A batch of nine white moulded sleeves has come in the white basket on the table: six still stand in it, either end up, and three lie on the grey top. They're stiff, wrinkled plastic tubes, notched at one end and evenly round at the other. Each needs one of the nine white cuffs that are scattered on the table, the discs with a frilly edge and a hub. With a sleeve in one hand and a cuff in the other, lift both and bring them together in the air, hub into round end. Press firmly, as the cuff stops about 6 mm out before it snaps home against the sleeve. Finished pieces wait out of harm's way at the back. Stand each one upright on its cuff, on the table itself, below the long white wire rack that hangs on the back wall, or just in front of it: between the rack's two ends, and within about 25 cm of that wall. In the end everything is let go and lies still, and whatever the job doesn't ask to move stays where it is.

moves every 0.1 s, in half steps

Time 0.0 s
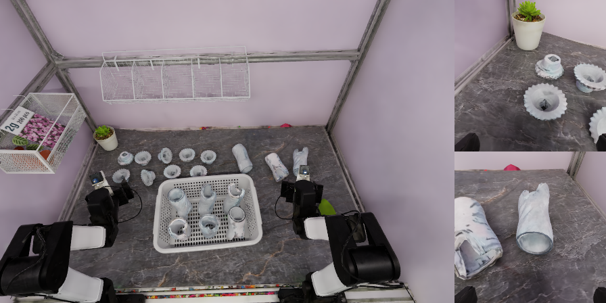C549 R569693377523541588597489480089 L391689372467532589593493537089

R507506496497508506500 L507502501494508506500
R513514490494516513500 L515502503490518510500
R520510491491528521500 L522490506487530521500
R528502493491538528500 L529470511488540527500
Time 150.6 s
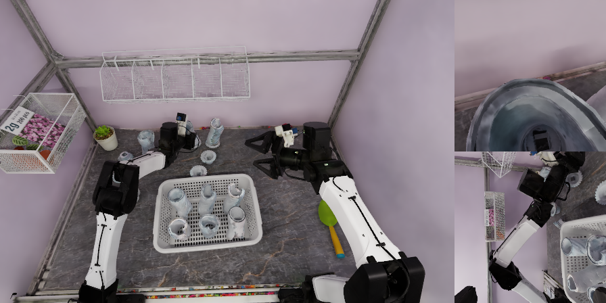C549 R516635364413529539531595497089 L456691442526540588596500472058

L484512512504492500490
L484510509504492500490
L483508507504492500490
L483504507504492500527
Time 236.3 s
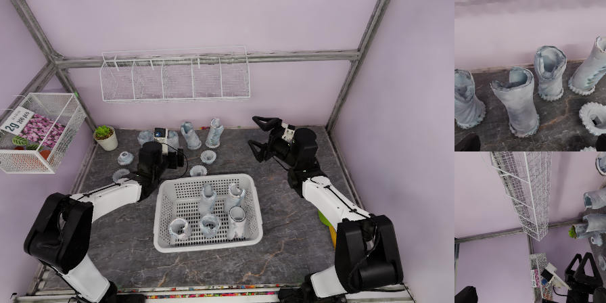C549 R518636390430503571490598485088 L446668400509537592599502490088

L538394412503512517500
L544398408503516521500
L550400405505522525500
L549416412507524528500
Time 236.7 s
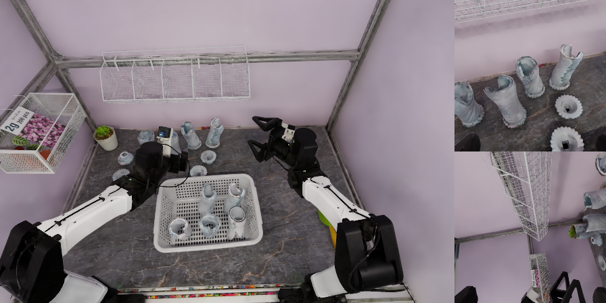C549 R518636390430503571490598485088 L454654386516536592597509480088

L545426422507524528500
L541430431509522527500
L541430431509522527500
L543426430509522525500
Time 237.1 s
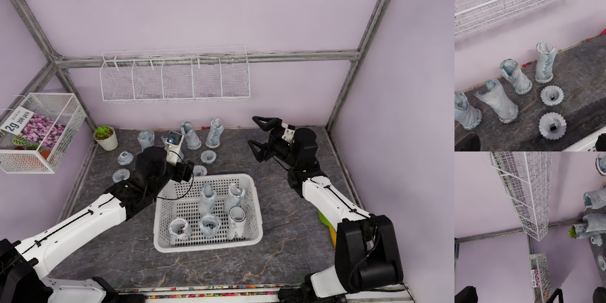C549 R518636390430503571490598485088 L462648375524538589592521467088

L539424432511520524500
L541438431509518525500
L544452427504518528500
L536464438502514524500
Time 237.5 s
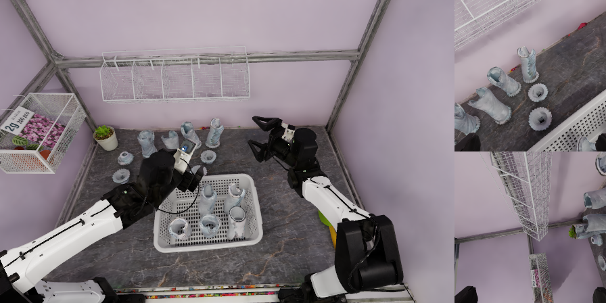C549 R518636390430503571490598485088 L471643364530541586584532455088

L535478441498512524500
L536490443496510525500
L539496443494508526500
L546510447490508527500
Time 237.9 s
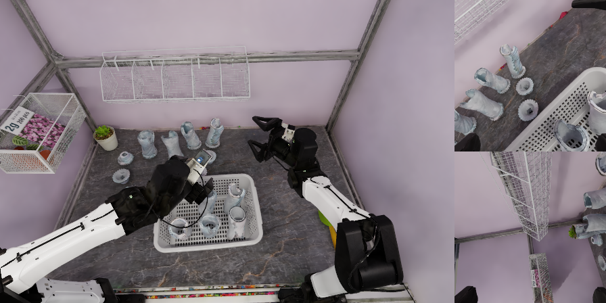C549 R518636390430503571490598485088 L479643355532548582575539447088

L544522448484506525500
L538520453484504521500
L536528454477498513500
L535538460468492509500
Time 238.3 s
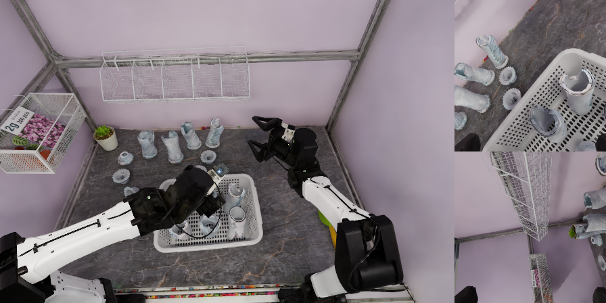C549 R518636390430503571490598485088 L488649348530560574568541439088

L524528470474490503500
L524538470468488504500
L529544465463488503500
L543550462456488504500
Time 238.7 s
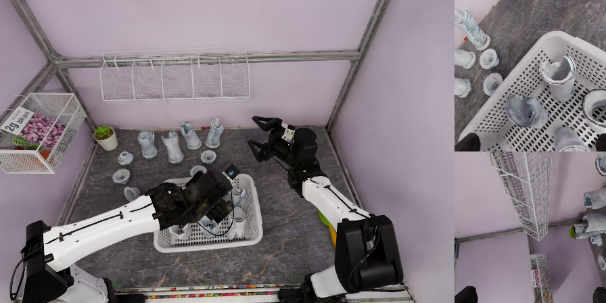C549 R518636390430503571490598485088 L493657345524572565570533437088

L546562456452488504500
L540566452451486507500
L533558453454488508500
L523540459464490505500
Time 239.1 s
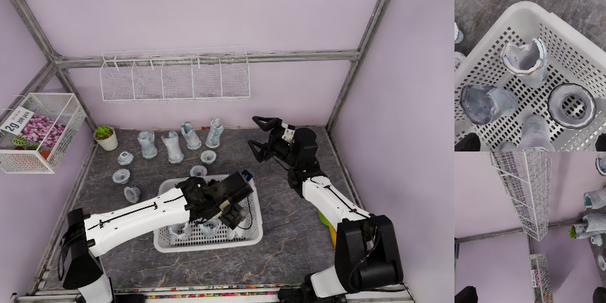C549 R518636390430503571490598485088 L500668341517586548573521436088

L520530466470492503500
L517522470474494503500
L521516477479494503500
L518516478483496503500
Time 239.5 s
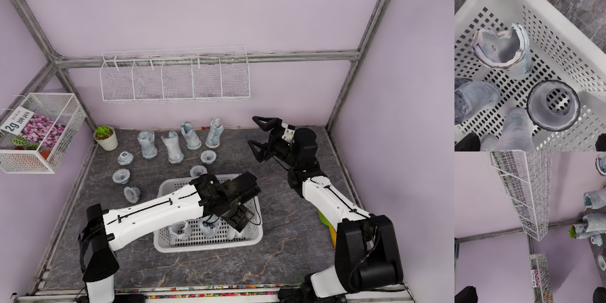C549 R518636390430503571490598485088 L503673339514592537576514436088

L513512479486496503500
L508504482490498503500
L511500487494500501500
L513498490
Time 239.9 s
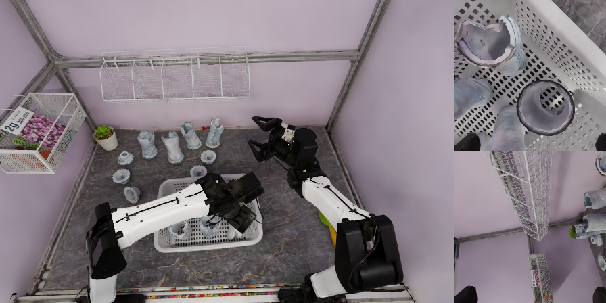C549 R518636390430503571490598485088 L505676338513593533577512437088

L518500495
L519500496
L512498493
L507494492
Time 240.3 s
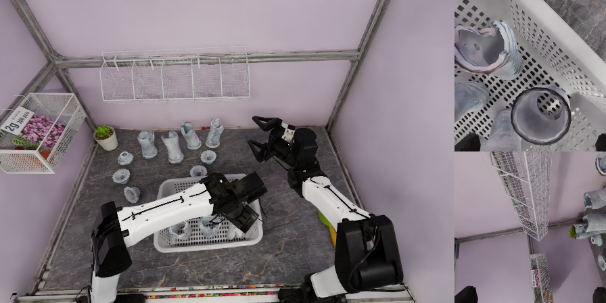C549 R518636390430503571490598485088 L506677338513594533577511437088

L504490491
L504490491
L504490491
L504492491
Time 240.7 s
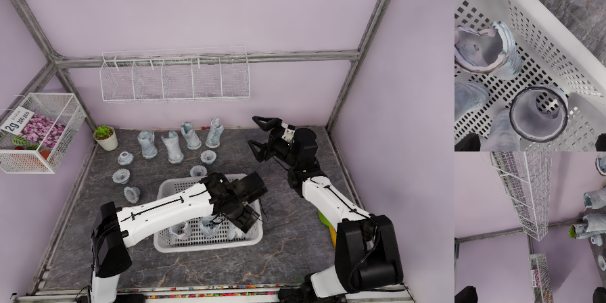C549 R518636390430503571490598485088 L507676338513594533576511437088

L502496495
hold
hold
hold
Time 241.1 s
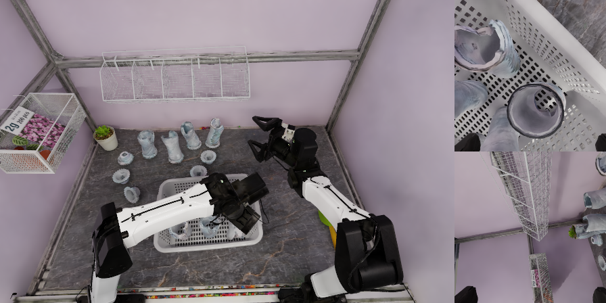C549 R518636390430503571490598485088 L507676337513594532576511436088

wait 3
L505498509508498498500
L510494517515498494500
L512508516519498494500
L510524513519498494500
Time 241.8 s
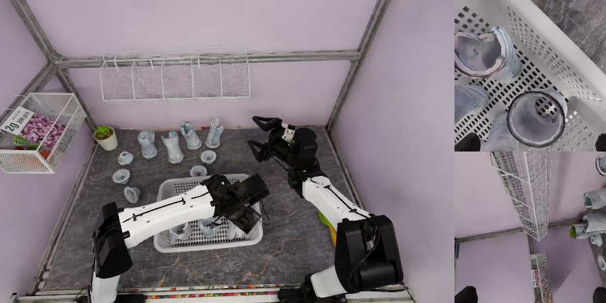C549 R518636390430503571490598485088 L508678338513593536576514437088

L506536506507500496500
L508528507500500496500
L512520509496500493500
L509528508495500496500
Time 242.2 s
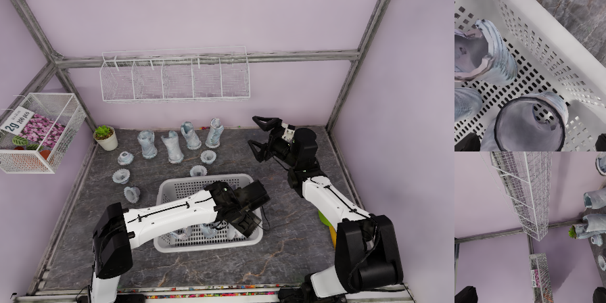C549 R518636390430503571490598485088 L509682338513592536576513437088

L507534508495500498500
L500534509
L498532508496500500500
L496530509
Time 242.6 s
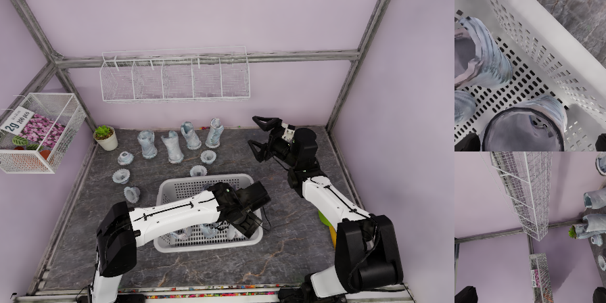C549 R518636390430503571490598485088 L510686338513593534576512437088

L496528509
L492530507497500502500
L492526507
L493522504
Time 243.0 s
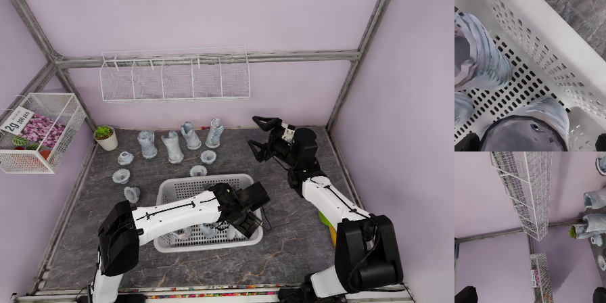C549 R518636390430503571490598485088 L510688339513593533577512437088

L491518505
L492514502
L493512504
L493510504498500501460
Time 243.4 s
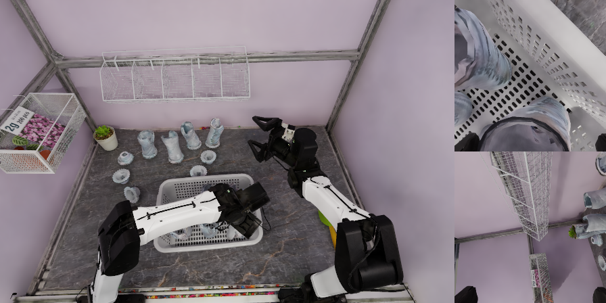C549 R518636390430503571490598485088 L509689339513594533577512437080

L493510504498500501460
L495508503498500501460
L497508502499500503460
L497508502501500502460
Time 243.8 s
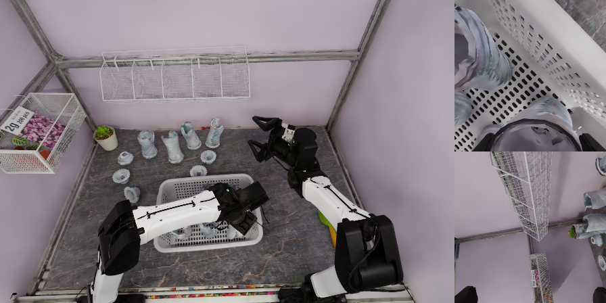C549 R518636390430503571490598485088 L509689339513594532577511437061

L497508502501500502460
L496508500
L497506502
L497506502
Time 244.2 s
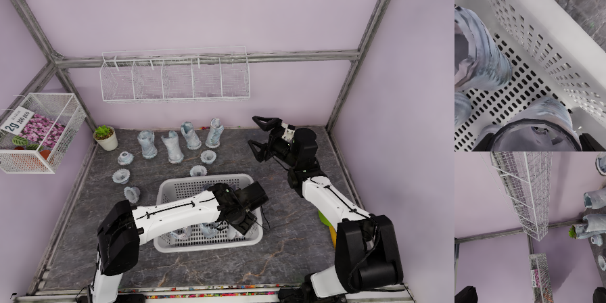C549 R518636390430503571490598485088 L509689339513594533577511437061

L497506502
L497506502
L497506502
L497506502
L497506502
L497506502
L496506500
L496506500
L496506500
L496506500
L487496494496500509490
L476484486494500515490
L482454485495500512490
L492426486498500508490
L506404490
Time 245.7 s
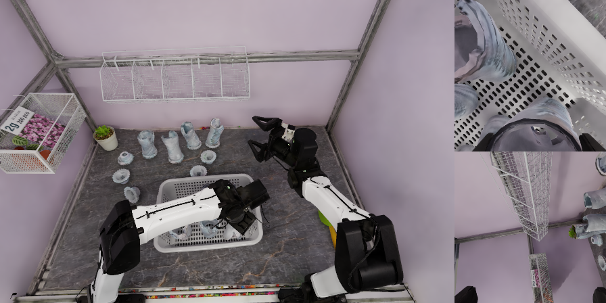C549 R518636390430503571490598485088 L508685338509595530576513437061

L522392499510506490490
L528394500517508481490
L527410499518510478490
L524396498526516469490
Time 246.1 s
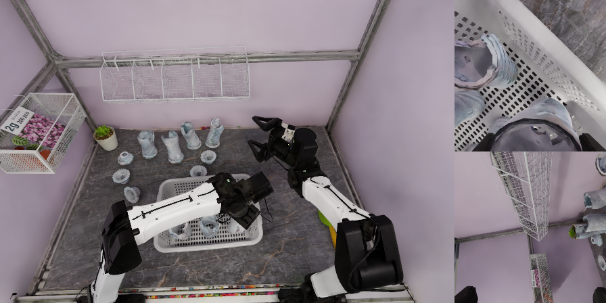C549 R518636390430503571490598485088 L511678340514593533575512435061

L523376501534520455490
L511366496541522447490
L510362497545524442490
L514366497547526441490
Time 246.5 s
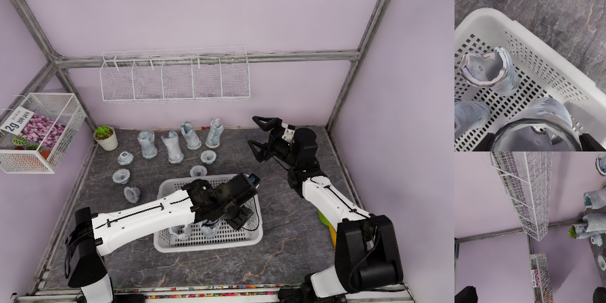C549 R518636390430503571490598485088 L507669338532585542570509429061

L518370499547528441490
R502500499500502500500 L520370498546528439490
R505502497500504500500 L519368496545530438490
R506504490500506500500 L518362495546530435490
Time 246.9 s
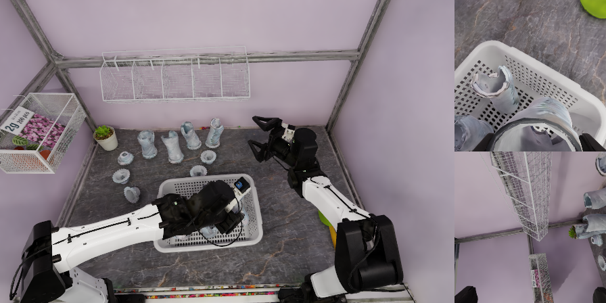C549 R519636390430503571490598485088 L505663335552570549562509422061

R509508483500508500500 L514356497546530435490
R510510473498510501500 L512352493546530435490
R512506468500510500500 L512348489546532435490
R510500469501510502500 L509350483546532435490
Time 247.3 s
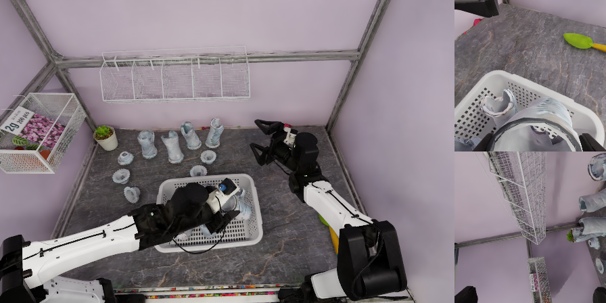C549 R521638388433504574489598485088 L503655335570550551554509417061

R507502468501508502500 L506350478546532435490
R502508471498506501500 L501352477538534433490
R500508475 L498350476531536432490
R497504483 L491344484520536429490
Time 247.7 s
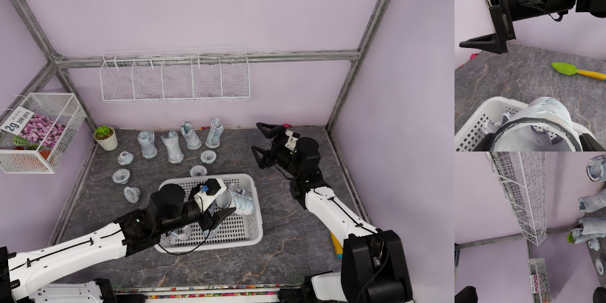C549 R521638385435504576489598486088 L500648335584529547547507412061

R498504488 L486342487512536429490
R499506489 L479340491507536427490
R499506489 L474340491504536426490
R499506489 L469346494502534430490
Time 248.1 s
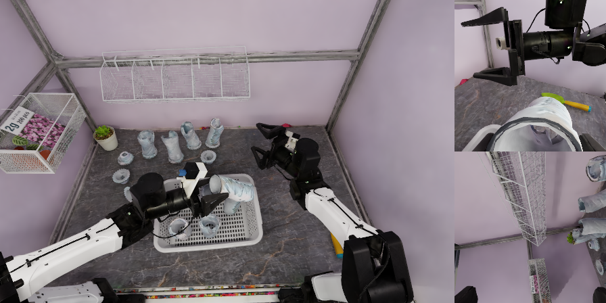C549 R521638385435504576489598485088 L496637340592506539539493408060

R499504489 L469352499501532433490
R499500494 L471380519493524439490
L473406534486516446490
L482422522490512458490
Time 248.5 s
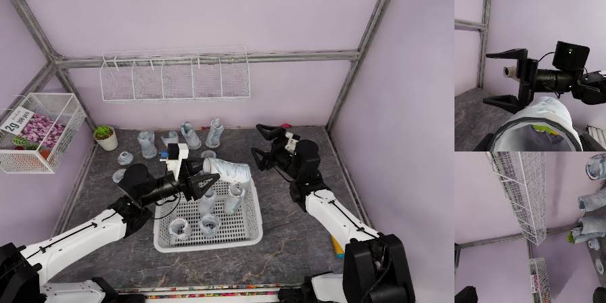C549 R521638384436504576489598486088 L491629349592489536533475409060

L484426528489508460490
L482424538489506460490
L482428538491504464490
L484430548493502467490
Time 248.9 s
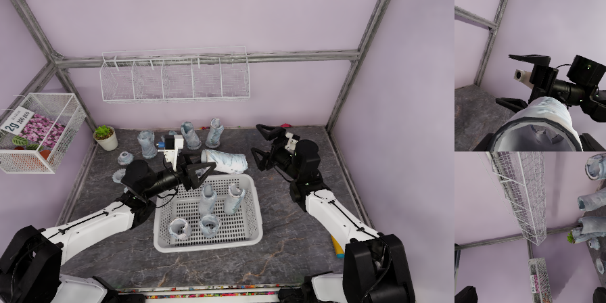C549 R521638384436504577488598485088 L489632358590484540530458415060

L486426552497502467490
L487422546503502469490
L491436549506502474490
L496446550508502477490
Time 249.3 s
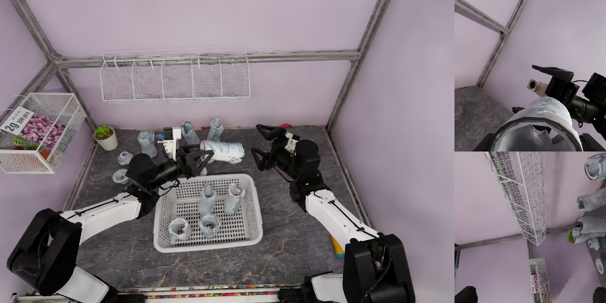C549 R521639384436504576488598485088 L487633369587481545529448420060

L498452561510502481490
L498448540512502484490
L498450540512502484490
L500450544512502484490
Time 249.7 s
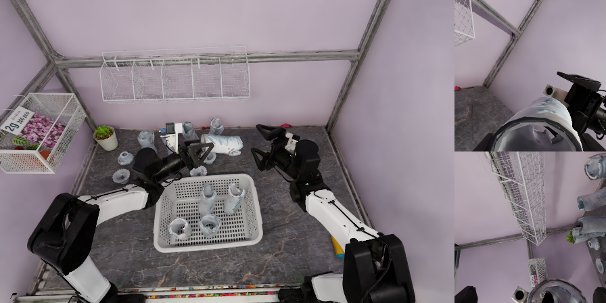C549 R521639384436504576488598485088 L486638379586481548530443424060

L500456560512500484490
L498460549511500487490
L505462550509498488490
L512458553511498487490
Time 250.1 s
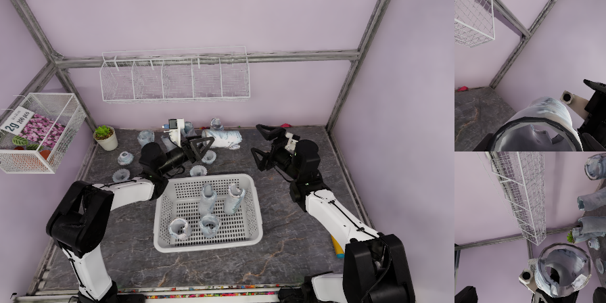C549 R521639384436504576488598485088 L486643389585482550530439427060

L516458560511496487490
L530458541511494487490
L539452519512496489490
L547442506515498489490
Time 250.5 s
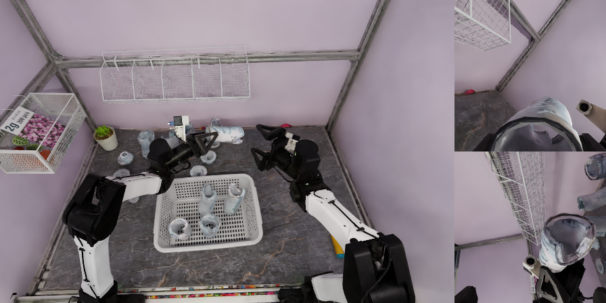C549 R521639384436504576488598485088 L489646397582482554532437429060

L552438498515500489490
L544442496514500492490
L535448494514500492490
L528446493514502492490
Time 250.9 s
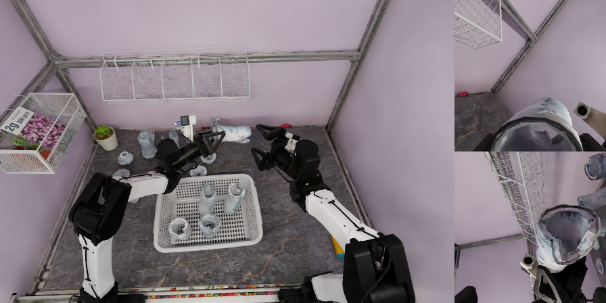C549 R521639384436504576488598485088 L495646397582481553531437429060

L527444491515502494490
L530442488515504494490
L532440487517504493490
L532440487517506493490
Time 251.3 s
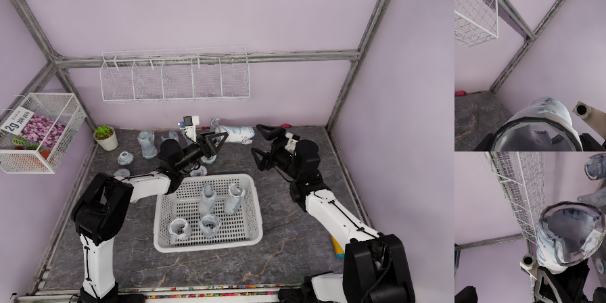C549 R521639384436504576488598485088 L497646396583481553531437428060

L525442491517504493490
L518444492514504492490
L514444492514502492490
L514442492514502492490
L514442492514502492490
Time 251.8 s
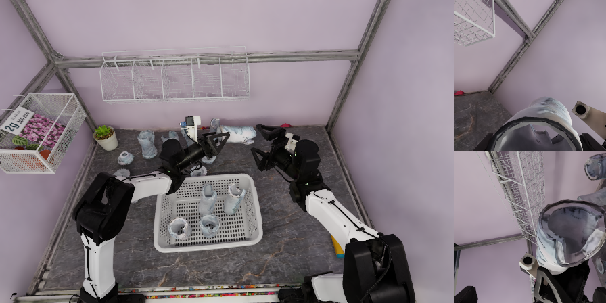C549 R521639384436504576488598485088 L498645396583480552530438428060

L514444492514504492490
L511450491514502492490
L505464493510502494490
L502478495507500496490
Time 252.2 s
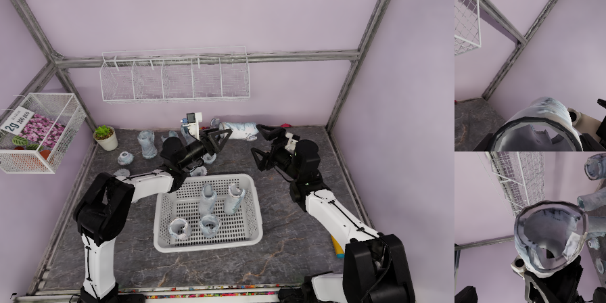C549 R521639384436504576488598485088 L500640395583476550528440425060

L498484497
L499486498
L499488498
L499492498
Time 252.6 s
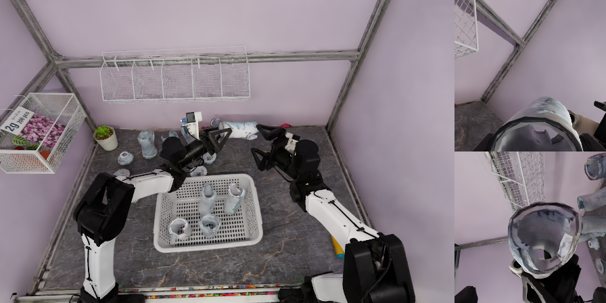C549 R521639384436504576488598485088 L500639395583475550528441424060

L499494498
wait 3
R494506506497500499500
R486510512495500498500
R473512525490500499500
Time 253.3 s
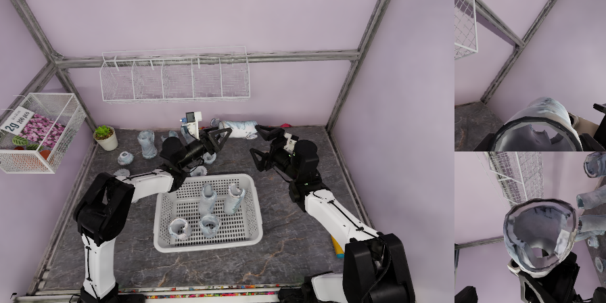C549 R519640384435505576489598483088 L500639395583474550528441424060

R463512540490500499500
R464500550493500499500
R473492550
R485488543
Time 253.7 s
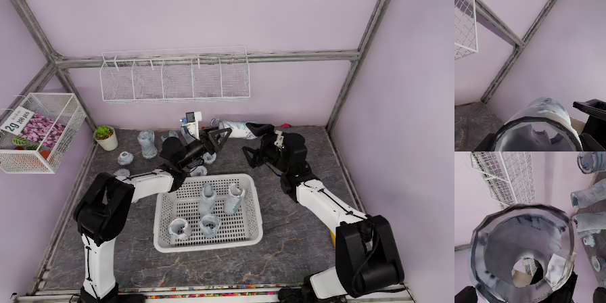C549 R513642389433510574490597479088 L500639395583474550528441424060

R490488535
R490490531
R490490531
R491492528
